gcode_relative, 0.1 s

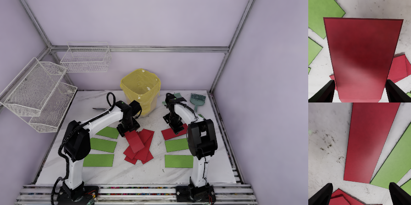R 355 -206 75, -1 0 -100, -86 -51 1, 88. L 315 61 85, -1 0 -100, 56 -83 0, 73. Camera -109 -81 905, 63 -1 -78, 0 -100 1

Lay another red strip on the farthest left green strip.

T1 G91 G1 X-5.0 Y12.7 Z1.3 A-0.2 B-0.1 C2.9 S89.1
T2 G91 G1 X4.0 Y12.4 Z1.2 A0.1 B0.0 C2.8 S68.5
